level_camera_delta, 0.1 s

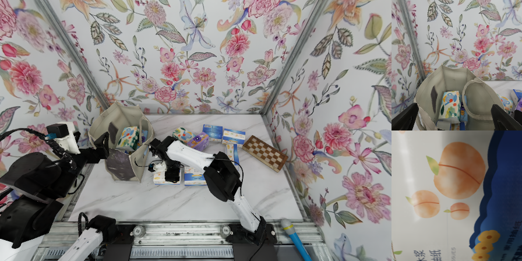R -107 721 306, 2 100 -4, -1 4 100, 77. L -349 386 298, 0 9 100, 100 2 0, 94. Camera 793, 0 77 64, 100 0 0

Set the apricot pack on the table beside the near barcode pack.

R505523508504500502493 L500500500500500500501
